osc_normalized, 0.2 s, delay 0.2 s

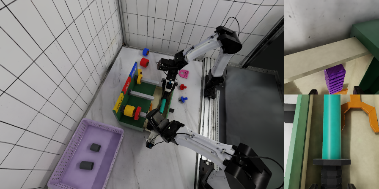R 296 -121 54, 4 69 -72, 100 -3 3, 35. L 329 106 60, 34 -34 -87, 93 -3 37, 36. Camera 317 346 798, 15 -48 -86, -96 -28 -1

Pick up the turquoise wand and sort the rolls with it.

[0.038, 0.035, -0.024, 0.003, -0.007, 0.006, 0.26, 0.000, 0.000, 0.000, 0.000, 0.000, 0.000, 0.22]
